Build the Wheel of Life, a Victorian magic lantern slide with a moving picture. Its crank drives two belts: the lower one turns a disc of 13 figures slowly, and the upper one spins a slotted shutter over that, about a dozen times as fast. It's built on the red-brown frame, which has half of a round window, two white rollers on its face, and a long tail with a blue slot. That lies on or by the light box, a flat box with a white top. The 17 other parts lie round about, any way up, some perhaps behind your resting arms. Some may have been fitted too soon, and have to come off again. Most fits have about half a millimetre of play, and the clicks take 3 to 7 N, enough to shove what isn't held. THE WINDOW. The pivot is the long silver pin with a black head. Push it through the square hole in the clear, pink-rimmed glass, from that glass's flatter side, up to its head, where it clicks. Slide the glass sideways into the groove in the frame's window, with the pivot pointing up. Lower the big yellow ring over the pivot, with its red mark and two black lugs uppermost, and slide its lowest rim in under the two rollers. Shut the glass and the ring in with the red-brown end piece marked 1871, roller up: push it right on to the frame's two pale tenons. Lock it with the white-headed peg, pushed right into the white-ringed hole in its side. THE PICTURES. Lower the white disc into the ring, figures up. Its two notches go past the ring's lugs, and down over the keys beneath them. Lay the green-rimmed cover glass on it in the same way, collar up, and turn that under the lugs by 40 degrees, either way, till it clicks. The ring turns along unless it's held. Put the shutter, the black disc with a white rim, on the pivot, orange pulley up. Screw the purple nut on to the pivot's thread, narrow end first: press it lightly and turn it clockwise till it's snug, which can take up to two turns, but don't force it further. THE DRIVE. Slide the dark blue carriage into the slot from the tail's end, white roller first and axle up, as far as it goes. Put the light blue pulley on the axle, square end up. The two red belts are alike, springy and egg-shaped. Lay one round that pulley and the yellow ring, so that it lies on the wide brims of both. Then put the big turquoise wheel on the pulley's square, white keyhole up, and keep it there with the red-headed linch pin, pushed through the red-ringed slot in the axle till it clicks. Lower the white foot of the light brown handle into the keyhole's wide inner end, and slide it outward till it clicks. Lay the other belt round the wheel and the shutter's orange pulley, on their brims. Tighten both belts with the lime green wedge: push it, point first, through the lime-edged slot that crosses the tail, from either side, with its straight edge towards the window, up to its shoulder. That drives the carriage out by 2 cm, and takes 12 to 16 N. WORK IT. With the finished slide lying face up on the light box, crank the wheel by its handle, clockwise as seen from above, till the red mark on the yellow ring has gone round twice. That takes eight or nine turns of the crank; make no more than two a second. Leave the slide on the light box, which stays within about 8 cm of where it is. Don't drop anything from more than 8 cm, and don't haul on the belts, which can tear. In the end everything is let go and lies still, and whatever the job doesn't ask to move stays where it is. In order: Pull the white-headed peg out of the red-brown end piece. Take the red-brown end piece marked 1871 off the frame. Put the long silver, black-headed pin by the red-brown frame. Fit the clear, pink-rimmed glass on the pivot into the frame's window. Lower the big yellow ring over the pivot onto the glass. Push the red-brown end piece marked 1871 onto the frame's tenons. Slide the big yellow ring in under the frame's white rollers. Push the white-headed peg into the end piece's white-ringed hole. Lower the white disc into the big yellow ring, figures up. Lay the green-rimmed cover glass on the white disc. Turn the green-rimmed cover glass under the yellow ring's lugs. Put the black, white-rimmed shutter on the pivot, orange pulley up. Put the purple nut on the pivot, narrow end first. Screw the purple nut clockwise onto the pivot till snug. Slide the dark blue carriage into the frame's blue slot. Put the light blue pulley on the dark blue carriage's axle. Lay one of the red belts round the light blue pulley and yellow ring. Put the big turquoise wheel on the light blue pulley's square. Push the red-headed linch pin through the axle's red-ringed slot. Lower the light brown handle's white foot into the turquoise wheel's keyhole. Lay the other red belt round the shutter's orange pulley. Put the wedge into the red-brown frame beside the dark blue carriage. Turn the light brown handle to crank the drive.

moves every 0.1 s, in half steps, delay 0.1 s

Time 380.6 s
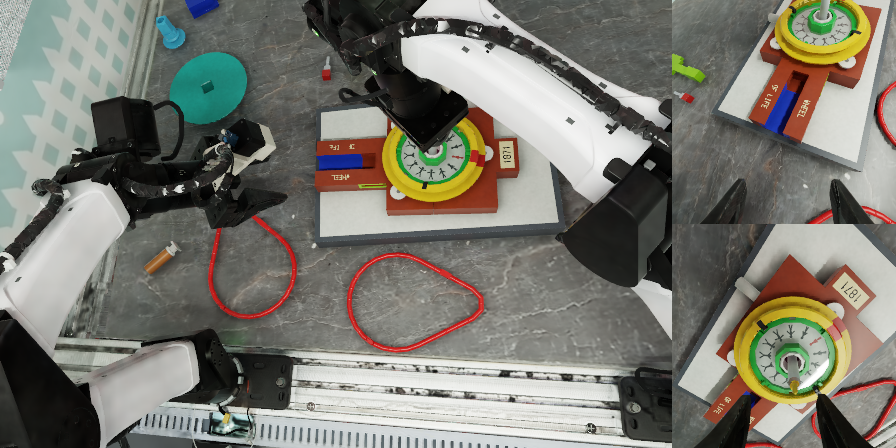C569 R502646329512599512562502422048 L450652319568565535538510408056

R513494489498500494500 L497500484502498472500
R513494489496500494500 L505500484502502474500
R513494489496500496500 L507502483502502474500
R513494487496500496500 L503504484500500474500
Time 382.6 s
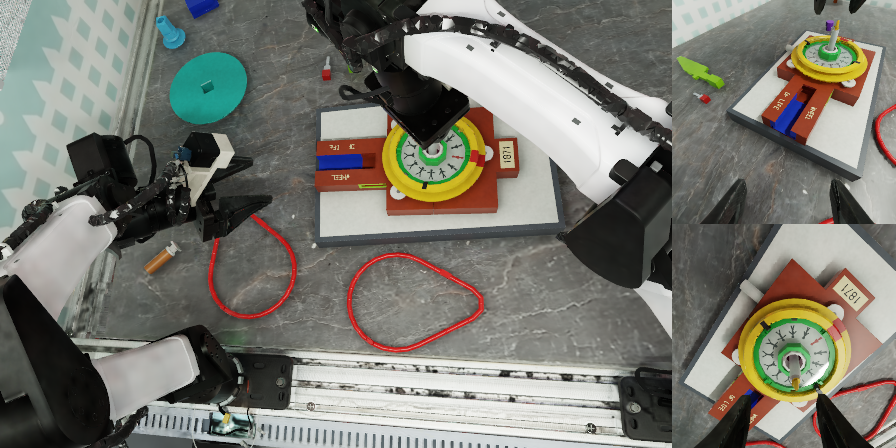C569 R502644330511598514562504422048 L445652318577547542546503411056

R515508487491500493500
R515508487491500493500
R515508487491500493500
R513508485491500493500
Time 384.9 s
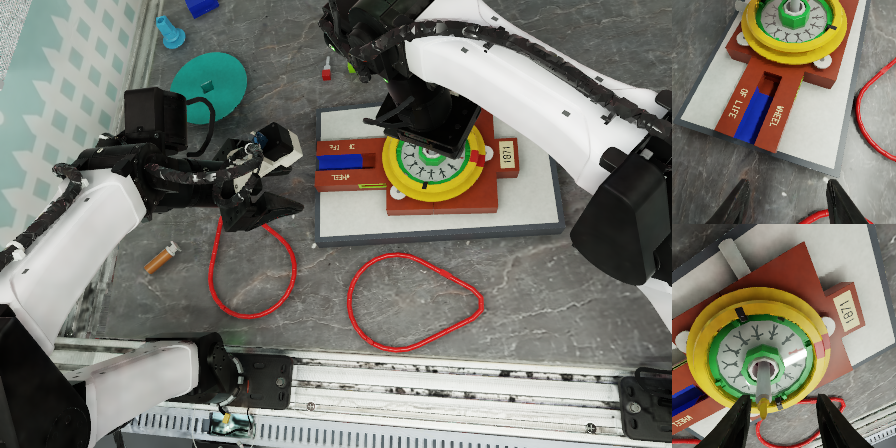C569 R507651324515599499589486456048 L459654315561577519525504403050

R485472519505458522500 L532506502503510548500
R484474523505458522500 L532504506509508547494
R480474527508460524500 L531504508513506547494
R478484530510464523500 L535500512519506545493
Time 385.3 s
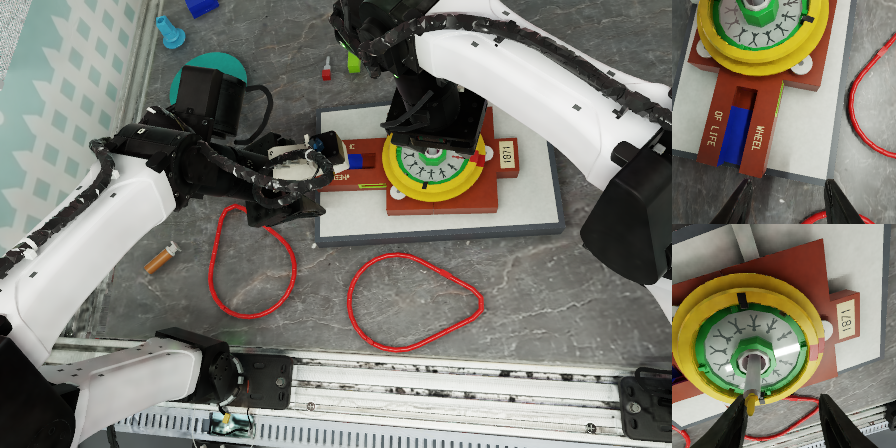C569 R508652323513599495596486476052 L467655313546588514511511401045

R476496528511468521500 L537498514525504544500
R474510528513478521500 L541496515529504540495
R468518536520488523500 L547492517535502536500
R457504547526494528500 L551490519538502531495
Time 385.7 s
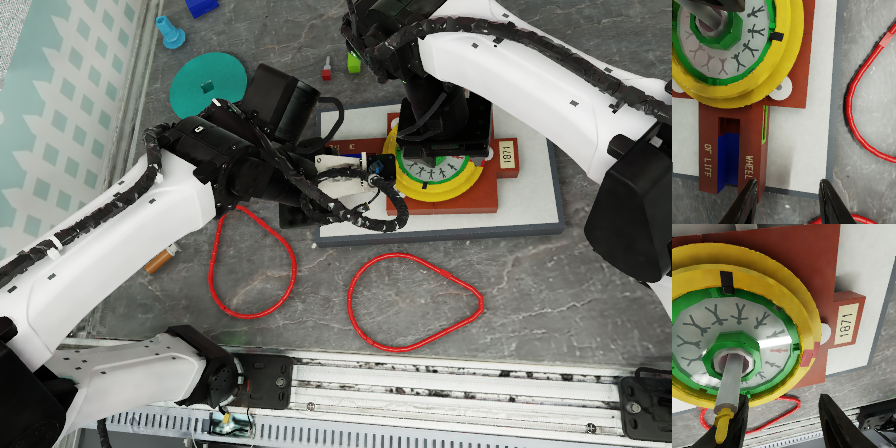C569 R512657319519597487597480489052 L476656311529594519497520402039

R448488560530498532500 L559486520542502527500
R444476564535500536500 L563484520548500521500
R444474564534500534500 L565480520549498517500
R446474564534500534500 L544478525541494507500
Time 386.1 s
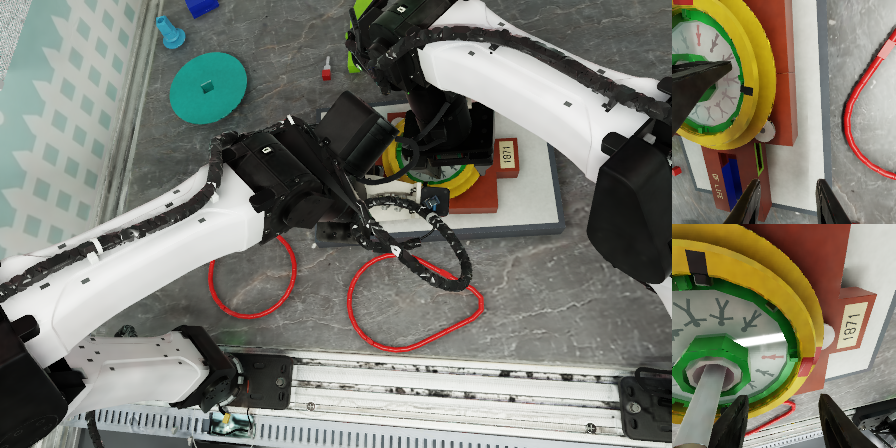C569 R512659319518597487598480491052 L486657307518593531483534407036

R448474562532500532500 L542478527540490503500
R452478557530502530500 L542476527540490501500
R457488551526502524500 L546480523538492501500
R461500543519500519500 L539478519532494498500
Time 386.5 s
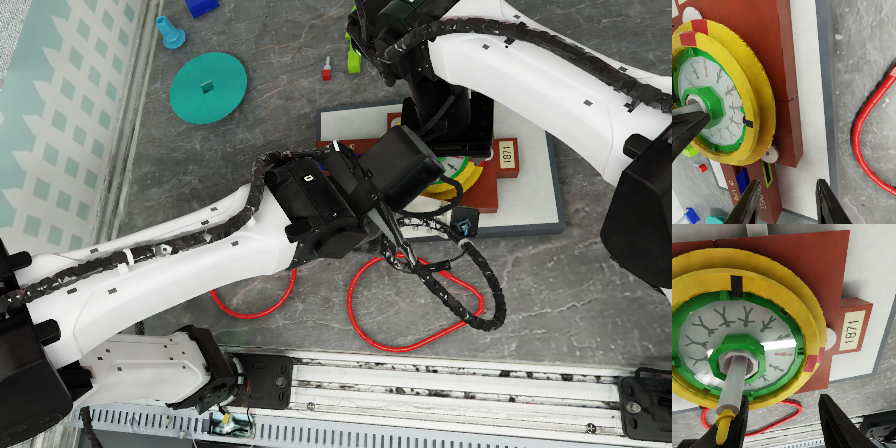C569 R510655322511599494599489489052 L492658306514590542479544413036

R464508535515500515500 L532474526532490496500
R470508530513500511500 L532472526530490494500
R476508524511500509500 L534476522528492496500
R483508517506500506500 L533478520528492494500
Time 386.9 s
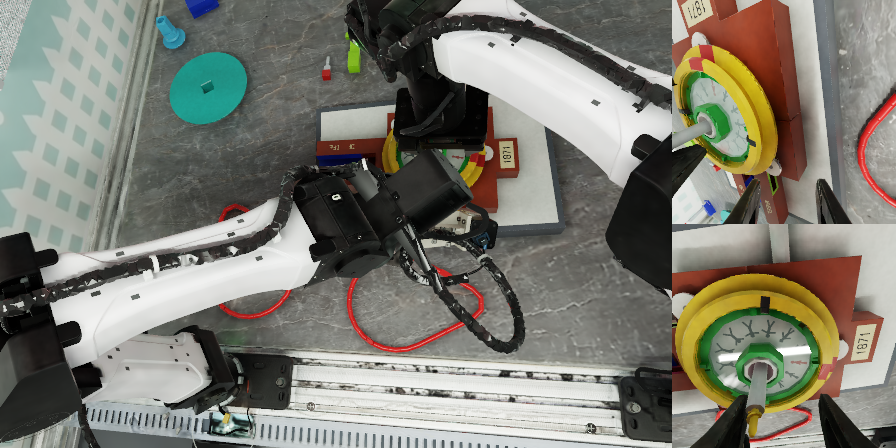C569 R507655325506600499599494489052 L495658306512587549478550416036

R491506511 L531476520528492494500
R494506504 L529474518528492494500
R498506500 L529474518526492494500
R500506500 L523474520522492493500
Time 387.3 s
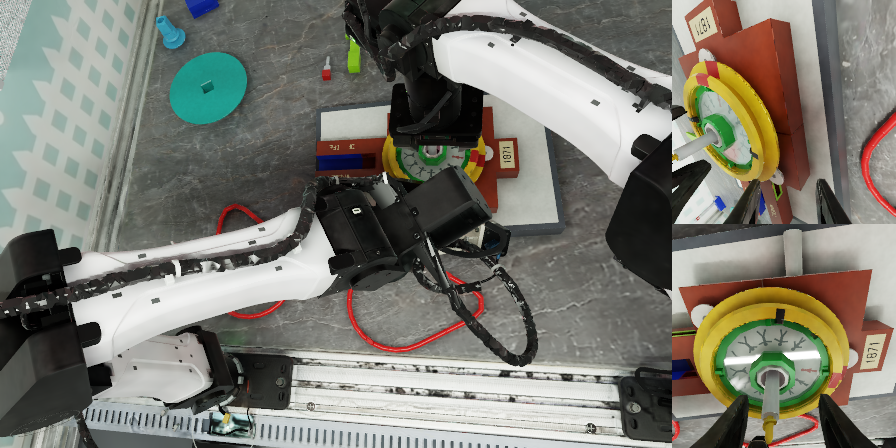C569 R505655327504600501599496489052 L498658306511584554476555420036

R500506500 L519474521519492491500
R500506498 L513474521517492491500
R500506498 L513476519515492491500
R500506498 L513478517515492491500
